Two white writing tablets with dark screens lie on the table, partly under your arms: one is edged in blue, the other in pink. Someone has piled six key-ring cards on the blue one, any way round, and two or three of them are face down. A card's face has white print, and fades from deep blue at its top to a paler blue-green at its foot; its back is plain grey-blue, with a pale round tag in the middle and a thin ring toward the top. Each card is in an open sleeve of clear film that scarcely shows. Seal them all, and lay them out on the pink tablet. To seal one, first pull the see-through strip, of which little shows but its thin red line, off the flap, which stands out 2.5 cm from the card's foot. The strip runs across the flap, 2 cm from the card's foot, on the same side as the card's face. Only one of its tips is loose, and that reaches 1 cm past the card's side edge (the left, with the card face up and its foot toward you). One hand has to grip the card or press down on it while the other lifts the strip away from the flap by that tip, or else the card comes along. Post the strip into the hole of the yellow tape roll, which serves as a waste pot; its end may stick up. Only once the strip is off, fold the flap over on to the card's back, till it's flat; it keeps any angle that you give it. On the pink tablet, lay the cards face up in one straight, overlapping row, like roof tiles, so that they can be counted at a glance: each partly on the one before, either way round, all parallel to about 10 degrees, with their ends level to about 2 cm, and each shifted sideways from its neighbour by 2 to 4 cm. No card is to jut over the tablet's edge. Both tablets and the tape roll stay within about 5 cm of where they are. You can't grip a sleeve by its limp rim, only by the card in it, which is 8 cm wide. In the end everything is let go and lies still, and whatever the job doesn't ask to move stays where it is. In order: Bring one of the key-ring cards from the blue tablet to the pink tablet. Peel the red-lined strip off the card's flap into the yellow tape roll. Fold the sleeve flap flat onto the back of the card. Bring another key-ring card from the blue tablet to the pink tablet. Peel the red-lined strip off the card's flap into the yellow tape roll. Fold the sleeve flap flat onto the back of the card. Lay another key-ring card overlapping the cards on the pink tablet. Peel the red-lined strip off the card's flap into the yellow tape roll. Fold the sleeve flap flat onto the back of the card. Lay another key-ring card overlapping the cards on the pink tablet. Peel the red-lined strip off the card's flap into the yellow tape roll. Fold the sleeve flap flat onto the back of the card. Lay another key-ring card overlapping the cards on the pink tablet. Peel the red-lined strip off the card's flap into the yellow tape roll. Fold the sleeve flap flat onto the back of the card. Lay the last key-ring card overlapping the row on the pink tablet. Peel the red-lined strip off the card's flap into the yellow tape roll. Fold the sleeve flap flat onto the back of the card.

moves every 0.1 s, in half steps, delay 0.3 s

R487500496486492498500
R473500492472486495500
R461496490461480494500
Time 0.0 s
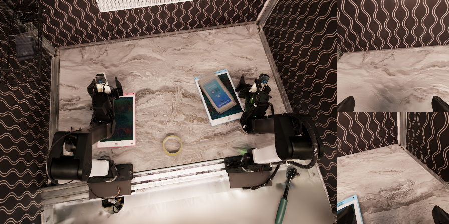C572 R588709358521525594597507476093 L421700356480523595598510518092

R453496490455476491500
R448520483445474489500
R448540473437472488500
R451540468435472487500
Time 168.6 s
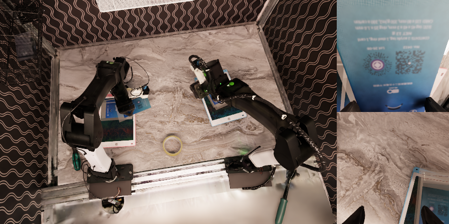C572 R525703350469583547585501553067 L444715324508596475533474409075

R585564461439500464508 L428516507531530507490
R580562454439500466508 L435516512529532507490
R578558456440500468500 L438516508527530506490
R571558453446500471500 L449512512523526506490
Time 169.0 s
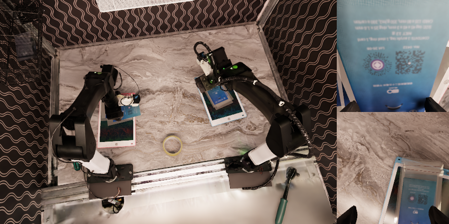C572 R534704354480592535586499551086 L433717321502599484521484404075

R563564447448500473500 L471508518520518503490
R557566447451500476500 L485504520514512502490
R553566450455500478500 L493502519510508502490
R550564451459500479500 L495502515508504501490
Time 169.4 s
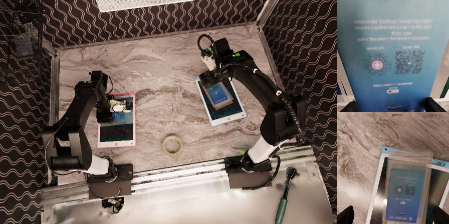C572 R540705356488597523587499549092 L424719319498600493510493401075

R546558455461500479500 L496502513508502499490
R544554456462500482500 L496502513508500499490
R544554456462500482500 L496502510
R546556455460500481500 L499500506
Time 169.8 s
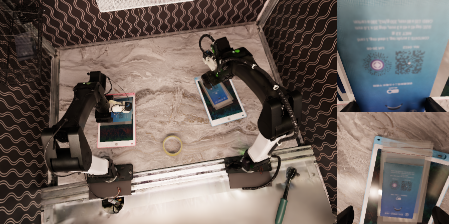C572 R544709356492598516587499549092 L424719320497600496506496400075

R540552452462500482500
R536548451464500484500
R533542449468500487500
R530540450468500487500
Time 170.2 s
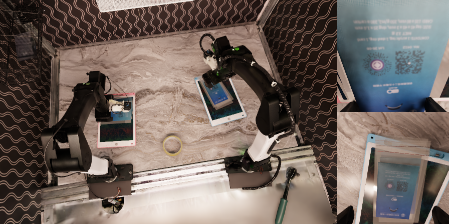C572 R546711357494599513587499549092 L423719322497600499506499400075

R530540450468500487500
R530540450468500487500
R528536452472500487500
R521522459477500490500
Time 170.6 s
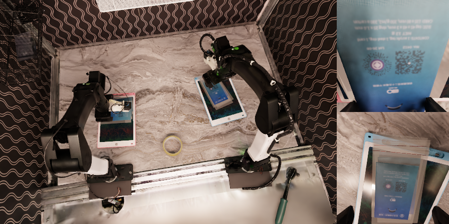C572 R546712357495599512587498549092 L423719322497600499506500400075

R514510466485500493500
R508506473488500496500
R507506483492500499500
R504506488
